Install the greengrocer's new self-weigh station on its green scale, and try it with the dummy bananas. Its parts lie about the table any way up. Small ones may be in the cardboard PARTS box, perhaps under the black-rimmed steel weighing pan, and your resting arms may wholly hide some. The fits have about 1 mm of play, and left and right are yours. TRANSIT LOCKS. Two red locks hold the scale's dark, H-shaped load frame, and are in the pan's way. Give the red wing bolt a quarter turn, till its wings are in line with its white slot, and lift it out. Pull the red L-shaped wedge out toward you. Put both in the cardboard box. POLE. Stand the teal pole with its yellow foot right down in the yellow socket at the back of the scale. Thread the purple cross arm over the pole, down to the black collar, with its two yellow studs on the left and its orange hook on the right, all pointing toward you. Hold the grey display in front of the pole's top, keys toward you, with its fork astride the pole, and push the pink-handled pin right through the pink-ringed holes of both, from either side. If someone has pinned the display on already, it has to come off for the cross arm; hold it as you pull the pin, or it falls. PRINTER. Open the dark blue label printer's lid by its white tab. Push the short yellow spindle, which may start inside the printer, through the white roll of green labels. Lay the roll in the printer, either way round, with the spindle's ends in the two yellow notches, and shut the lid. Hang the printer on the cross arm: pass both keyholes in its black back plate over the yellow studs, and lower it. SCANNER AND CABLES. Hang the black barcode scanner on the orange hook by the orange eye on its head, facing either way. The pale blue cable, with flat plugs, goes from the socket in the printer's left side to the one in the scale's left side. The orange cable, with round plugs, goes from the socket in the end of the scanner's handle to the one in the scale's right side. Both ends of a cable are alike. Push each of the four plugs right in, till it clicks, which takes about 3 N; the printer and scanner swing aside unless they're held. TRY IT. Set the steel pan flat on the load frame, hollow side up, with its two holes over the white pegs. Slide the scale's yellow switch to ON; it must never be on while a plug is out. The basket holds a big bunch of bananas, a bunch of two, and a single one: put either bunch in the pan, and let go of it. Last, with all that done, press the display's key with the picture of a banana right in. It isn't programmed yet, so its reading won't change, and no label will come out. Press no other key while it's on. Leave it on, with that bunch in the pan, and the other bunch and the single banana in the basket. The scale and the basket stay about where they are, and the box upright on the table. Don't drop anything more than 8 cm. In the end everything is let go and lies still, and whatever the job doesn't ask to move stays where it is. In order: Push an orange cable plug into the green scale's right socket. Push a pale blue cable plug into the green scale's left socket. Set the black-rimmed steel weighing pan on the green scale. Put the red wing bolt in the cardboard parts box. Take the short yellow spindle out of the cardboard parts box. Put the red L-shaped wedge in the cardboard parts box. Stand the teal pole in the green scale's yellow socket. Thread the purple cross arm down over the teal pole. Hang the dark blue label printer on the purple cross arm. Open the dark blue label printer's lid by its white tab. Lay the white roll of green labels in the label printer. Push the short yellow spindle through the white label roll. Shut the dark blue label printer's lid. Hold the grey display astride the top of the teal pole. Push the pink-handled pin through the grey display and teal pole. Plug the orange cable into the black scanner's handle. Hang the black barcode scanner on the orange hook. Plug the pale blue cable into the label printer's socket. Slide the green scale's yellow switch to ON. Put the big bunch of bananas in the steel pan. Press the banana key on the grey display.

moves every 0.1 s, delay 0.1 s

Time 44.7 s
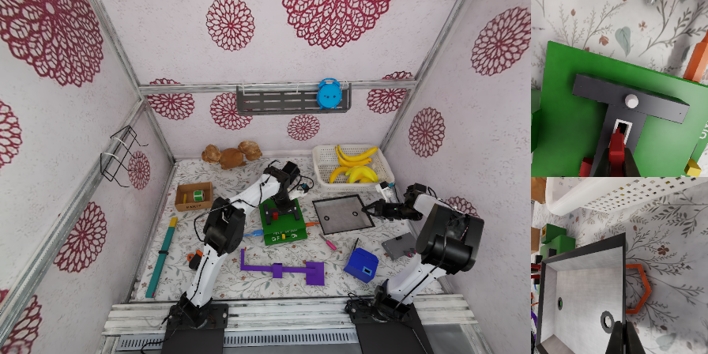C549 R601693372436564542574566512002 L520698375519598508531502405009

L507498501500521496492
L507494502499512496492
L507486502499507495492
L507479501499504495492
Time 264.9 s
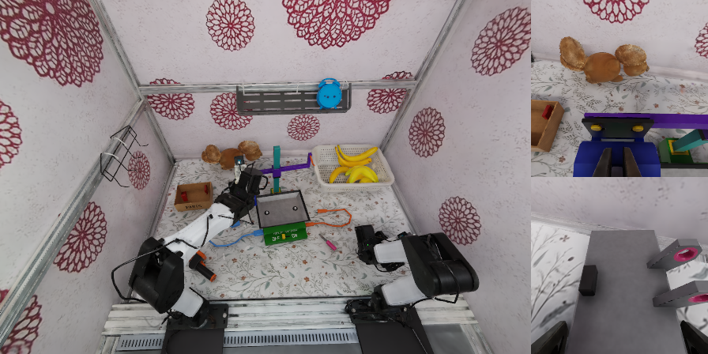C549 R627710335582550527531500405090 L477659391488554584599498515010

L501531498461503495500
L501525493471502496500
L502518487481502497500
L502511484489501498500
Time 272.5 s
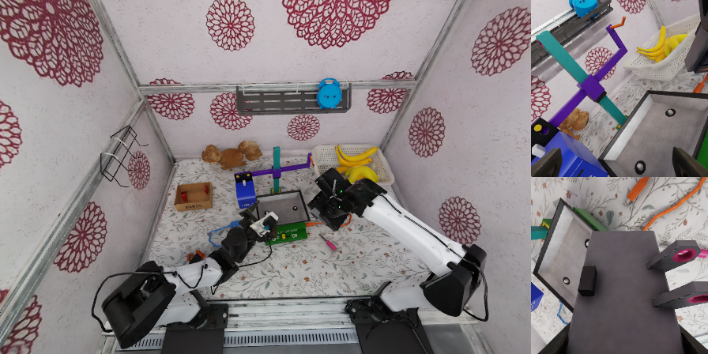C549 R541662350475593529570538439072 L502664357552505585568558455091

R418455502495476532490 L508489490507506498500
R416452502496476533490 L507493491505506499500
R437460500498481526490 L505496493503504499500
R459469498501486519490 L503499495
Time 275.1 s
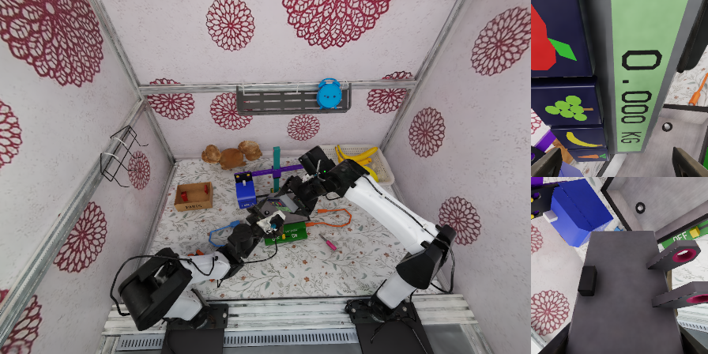C549 R515649352440579512567558453072 L509665360557504582564560453091

L507487509503501496500
L507486510503501496500
L507485512503500496500
L507484512503500496500
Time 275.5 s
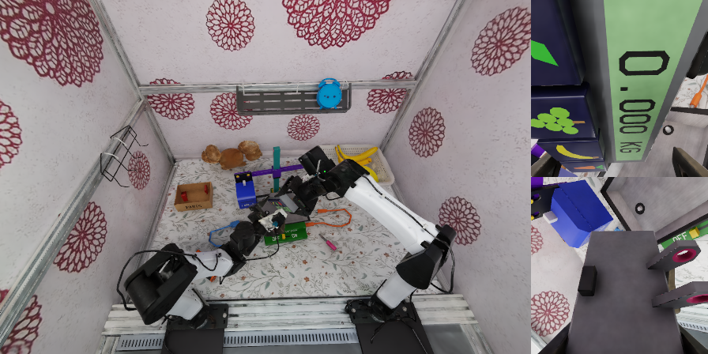C549 R515649352440579513567558453072 L511665362557505582564560452091

L506485510503500496500
L504486508503500496500
L503487506502501497500
L502487505502501497500
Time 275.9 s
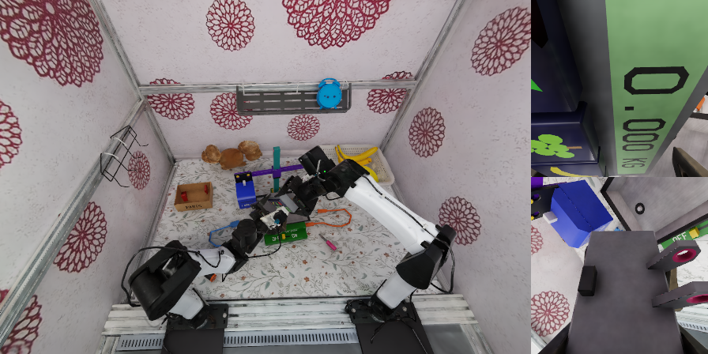C549 R515649352440579513567558453072 L512665363557504582564560452091

L502486505502501497500
L503487504502500497500
L502489503502500497500
L501494502
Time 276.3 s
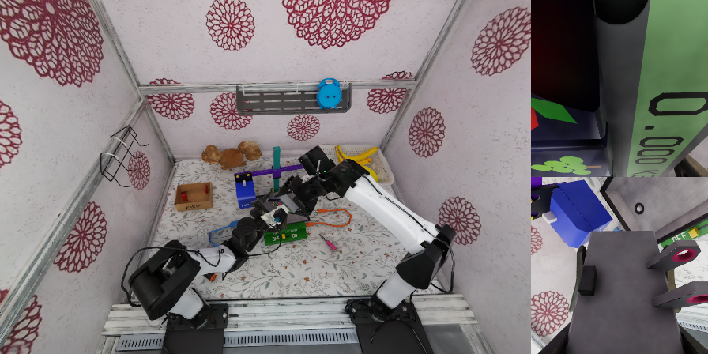C549 R515649352440579512567558453072 L512662364557502582565560453091

L500498501
L500498501
L500498501
hold
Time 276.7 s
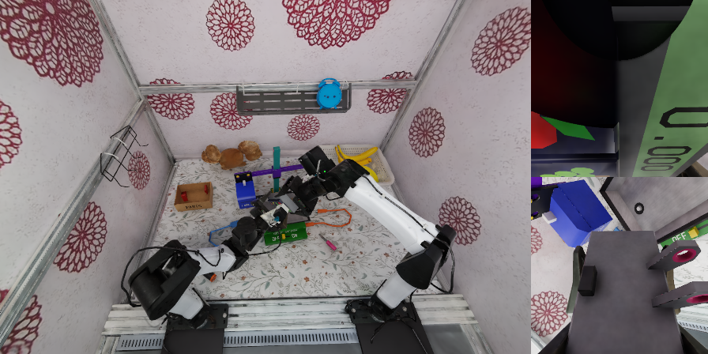C549 R515649352440579512567558453072 L512662364557501582566559453091

hold
hold
hold
hold
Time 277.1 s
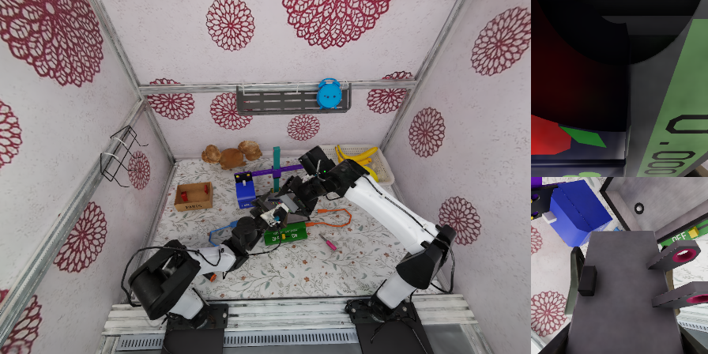C549 R515649352440579512567558453072 L512661364557501582566559454091

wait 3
L500500500500500500460
L500500500500500500460
L500500500500500500460
L500500500500500500460
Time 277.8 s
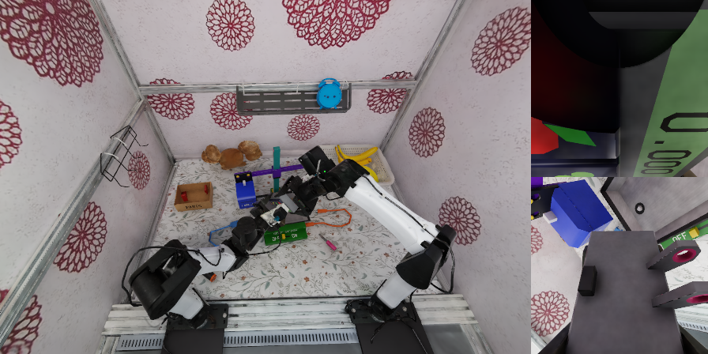C549 R515649352440579513567558453072 L512661364558501582566559453072

L500500500500500500460
L500500500500500500460
hold
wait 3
R500500500500500500521
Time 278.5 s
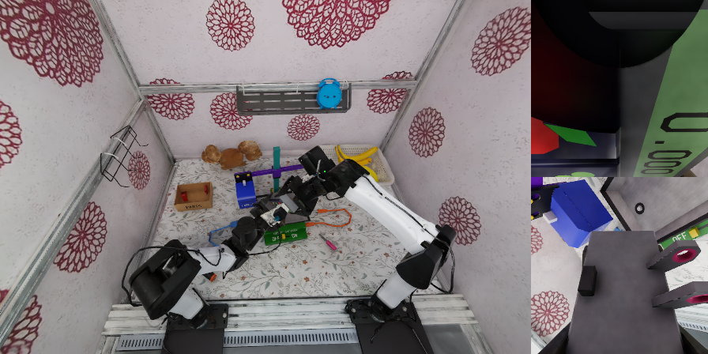C549 R515649352440579513567558453072 L512661364558501582566559453072

R500501499500500500521
R500501499500500500518
R501501499 L499498500
L499496499
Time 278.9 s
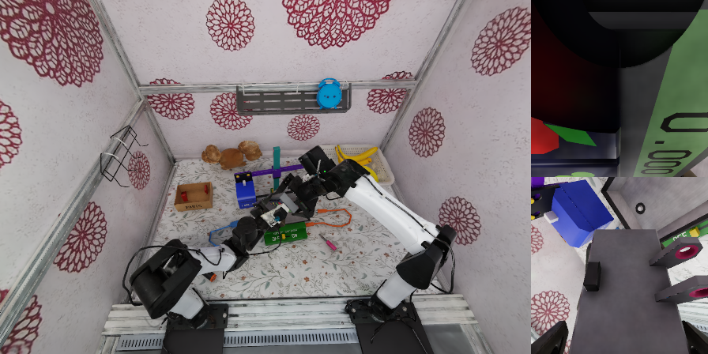C549 R515649352440579513567558453090 L512662364558502582565559453072

R500502499 L499496499
R500503500 L500496499
R500503500 L500497499
R514490498 L500497499
R529478497 L500497499
R544472493 L500497499
R556471491500500499500 L500497499
R554482477 L500497499
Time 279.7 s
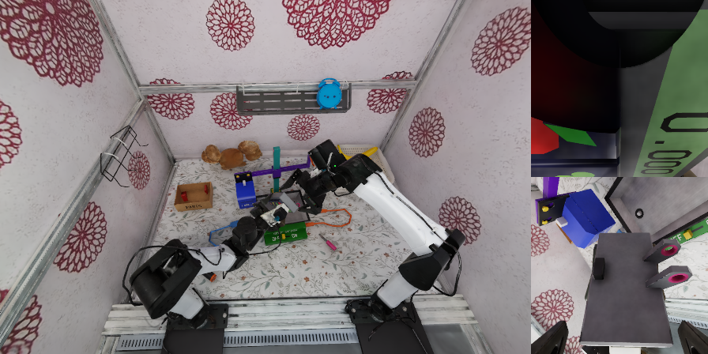C549 R525641353439578516564560453090 L512662364557502582565559453072

R547493466497497497500 L500497499
R531502449496496497500 L502490504497499489490
R520508438494496497500 L504484509492498478490
R511511433495497497500 L506477513489497468490
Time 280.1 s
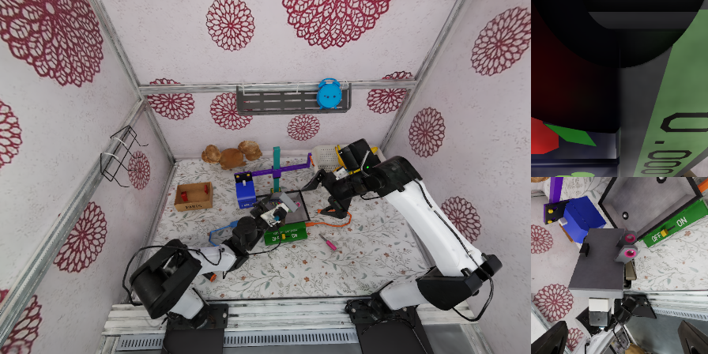C549 R536636343439578517565561454090 L512662365557501582567556452072

R506510433496498497500 L508474517487496463490
R510520448500498495500 L508477518485496461490
R514528464504498492500 L506480518484495461490
R520543489512494488500 L506481517484495460490
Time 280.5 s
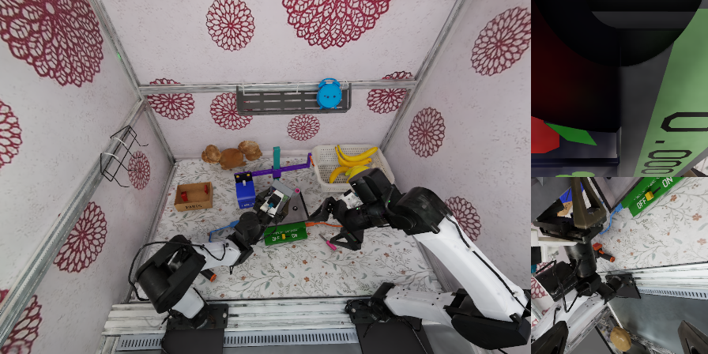C549 R540639318439578513569561461090 L514652370552491585584520450072

R522550507519490486500 L506481517484495460490
R525556520525485484500 L506482518483495461490
R527557527529480484500 L505483519483495461490
R528556530532477484500 L505486519482495462490
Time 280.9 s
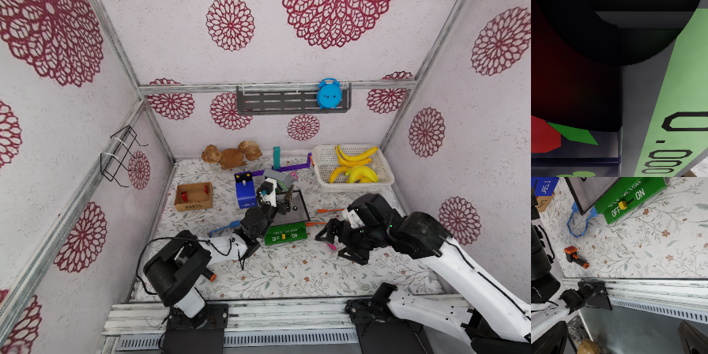C549 R548657318447583520580556480091 L515643375543482588586479454072

R527555531534475483500 L506492519481496463490
R525552530535473483500 L507498519480496465490
R525551530535473483500 L508500519480496466490
R524548530534473483500 L509501520479496466490
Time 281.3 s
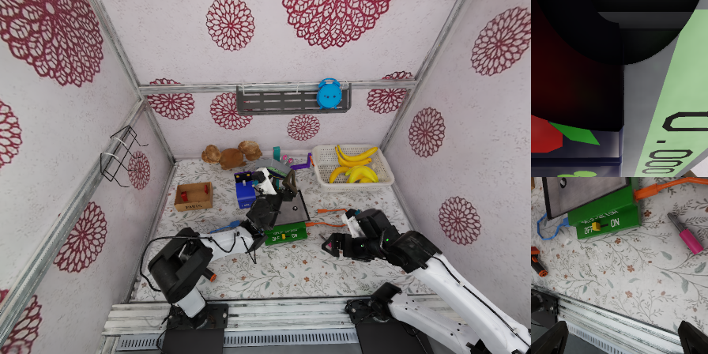C549 R557676324454582533589545513091 L515634380532478592571440462072

R523545529533474484500 L509501520479496466490
R520539527531475485500 L509503520479496467490
R517535524529476486500 L509505520479496467490
R513529521525477488500 L511508519478497468490
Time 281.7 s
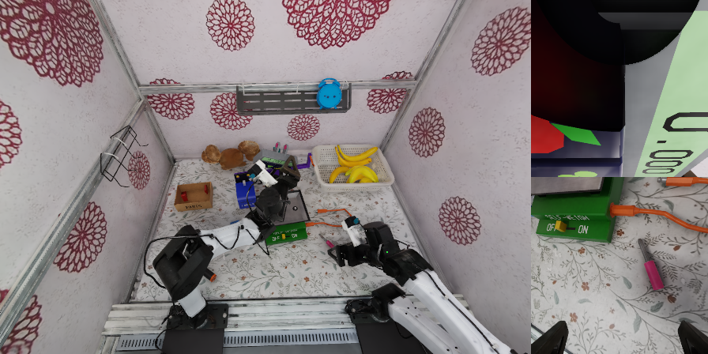C549 R565690329458579545589527537091 L516627385522480595546416472072

R510525519523478489500 L511509519478497469490
R509521517521480491500 L511514519480497473490
R507521515520481492500 L510520520481497477490
R503513510514485494500 L509534521484498485490
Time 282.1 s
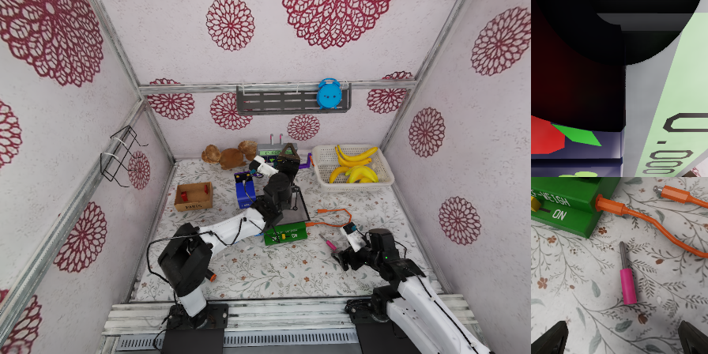C549 R571700334458573554583506556091 L517621391513487598508401486072

R498505507509489497500 L508543523486499492490
R495498505506492499500 L507540517489499498490
R496499503503495500500 L504530513492499501490
R497502500500497500500 L503517508495499502490
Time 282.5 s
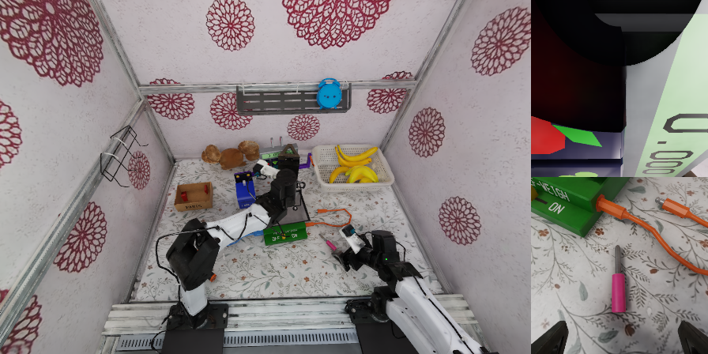C549 R571701336456569557578498562091 L519630395512495599498400495072

R498504498 L503510505497499503490
R499504498 L503510505497499504490
R499503498 L503511505497499504490
R500502499 L502512504497499504490
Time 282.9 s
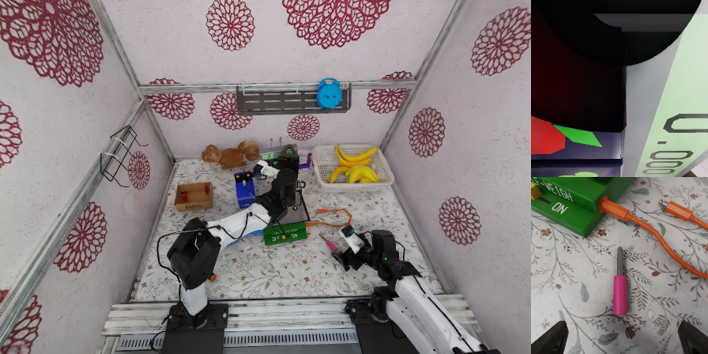C549 R570701336455569556577498564091 L519629395512495599497400495072

R500502499 L501512503497499504490
L500508502498499503490
L499503501
hold
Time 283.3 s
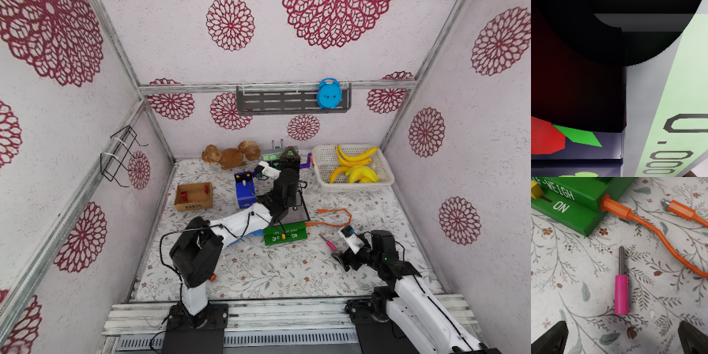C549 R570702336455570556577499564091 L520633396512499599500400499072

L499498500
L499498500
L499498500
L499498500
L499498500
L500498500
L500498500
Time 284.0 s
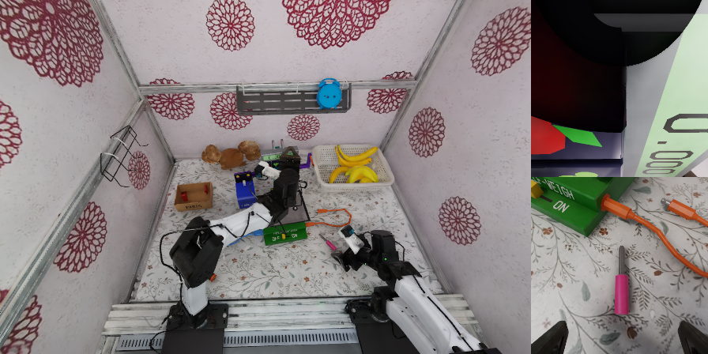C549 R570702336455570556577499564091 L520632396512498599501400498072

L500498500
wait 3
R499506502500500500460
R497511505500500500460
R496515507500501500470
R495513509502501500490
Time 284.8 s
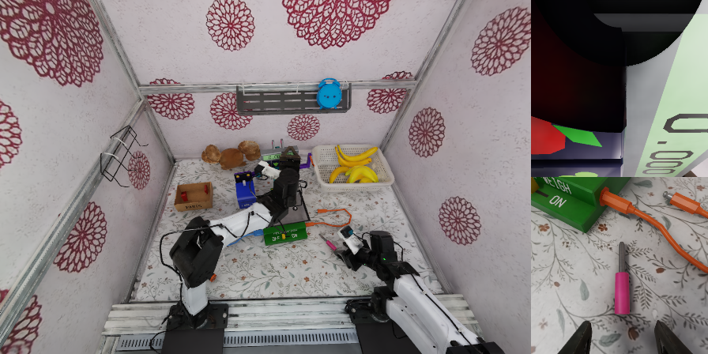C549 R570706336455572553577501564047 L520632396512498599501400498072

R496504511504501500495
R497501512505501501500
R497499512505500501500
R496503510504500500500
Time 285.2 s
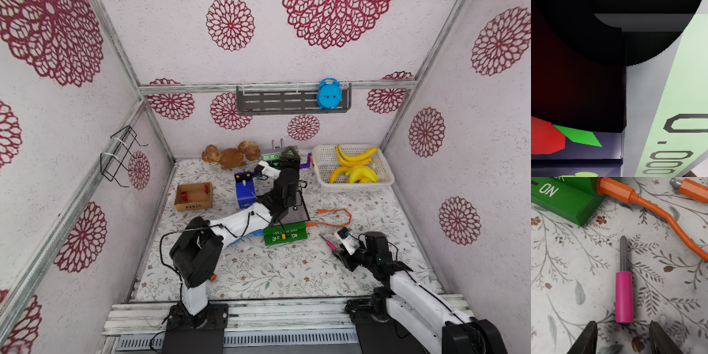C549 R569709337455571554578501563042 L520632396512498599500400498072

R497501508503500500500
R497500508504500500500
R497501508504500500500
R496502508503500500500
